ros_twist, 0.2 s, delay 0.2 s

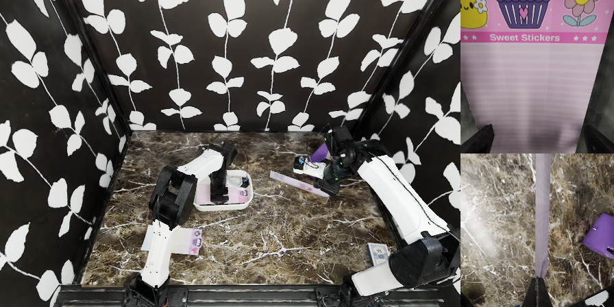R 296 -216 212, 20 15 -97, 91 -41 13, 0. L 369 113 28, -5 0 -100, -100 -5 5, 88. Camera -119 87 878, 64 -2 -77, -1 -100 2

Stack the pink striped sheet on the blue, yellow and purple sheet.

right_twist: {linear: {x: 0.000, y: 0.000, z: 0.000}, angular: {x: 0.00, y: 0.00, z: 0.00}}
right_gripper: {position: 0.000}
left_twist: {linear: {x: 0.003, y: 0.004, z: -0.001}, angular: {x: 0.00, y: 0.00, z: 0.00}}
left_gripper: {position: 0.088}
